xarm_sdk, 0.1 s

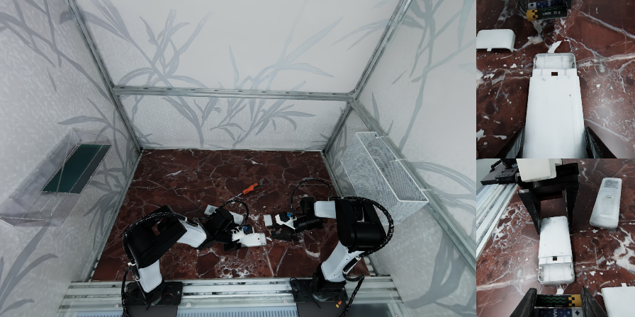R 207 -159 57, -9 88 -46, 99 4 -11, 42. L 189 -30 17, 7 -75 -66, -100 -7 -2, 52. Camera -117 42 894, 66 -5 -75, -2 -100 5
right.set_servo_cartesian([207.2, -159.0, 57.2, -166.0, -61.8, 80.1])
right.set_gripper_position(387)
left.set_servo_cartesian([189.5, -29.8, 17.4, -177.9, -48.9, -87.4])
left.set_gripper_position(478)

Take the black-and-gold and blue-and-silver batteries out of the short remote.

right.set_servo_cartesian([203.1, -174.3, 36.2, -179.5, -64.5, 94.2])
right.set_gripper_position(323)
left.set_servo_cartesian([177.5, -11.0, -2.4, -182.6, -43.4, -83.2])
left.set_gripper_position(381)
